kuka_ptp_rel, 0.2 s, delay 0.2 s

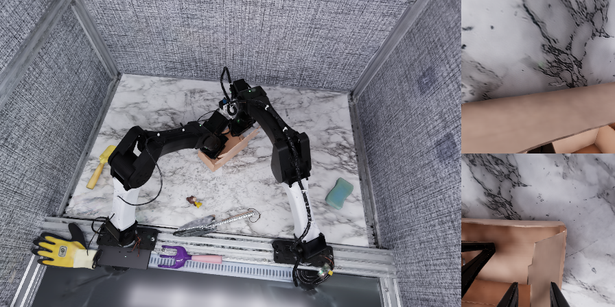R joints 28 139 128 -71 -10 -19, 427 -36 73, 5 21 -98, 74 -67 -11, 28. L joints -36 121 80 -26 1 -90, 380 22 15, 31 -24 -92, 74 -55 39, 0. Camera -106 -50 915, 46 3 -89, 9 -100 2

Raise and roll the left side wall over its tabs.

R: PTP_REL {A1 -0.44, A2 -0.10, A3 -0.48, A4 1.12, A5 1.02, A6 -0.58}
R: GRIP(30.1)
